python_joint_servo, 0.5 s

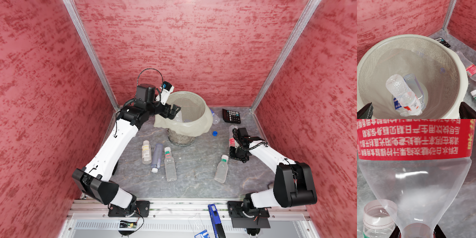R joints 6 83 49 -47 2 17, 264 -286 64, 16 -3 -99, -21 -98 0, 29. L joints -22 87 99 -41 16 6, 385 91 387, 66 -58 -47, -64 -76 5, 89. Camera -117 63 882, 64 -1 -77, 0 -100 1
right.servo_j([0.107, 1.456, 0.861, -0.815, 0.031, 0.297])
right.gripper.move(0.029)
left.servo_j([-0.391, 1.512, 1.724, -0.717, 0.288, 0.104])
left.gripper.move(0.089)

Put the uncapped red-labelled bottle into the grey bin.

right.servo_j([0.067, 1.281, 0.997, -1.004, -0.038, 0.099])
right.gripper.move(0.000)
left.servo_j([-0.334, 1.510, 1.656, -0.623, 0.512, 0.029])
left.gripper.move(0.090)
